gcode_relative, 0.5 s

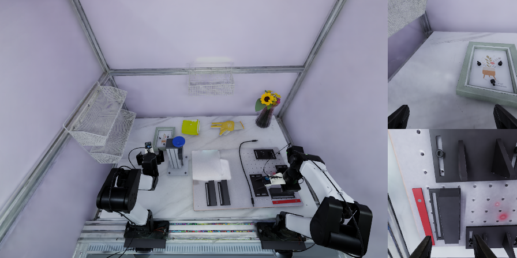R 182 -344 92, -1 -1 -100, 100 2 -1, 44. L 375 347 95, 89 32 -33, 29 -95 -12, 95. Camera -117 64 879, 65 3 -76, 2 -100 -3

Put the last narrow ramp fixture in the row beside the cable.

T1 G91 G1 X0.1 Y-0.4 Z-12.1 A0.0 B0.0 C0.2 S45.4
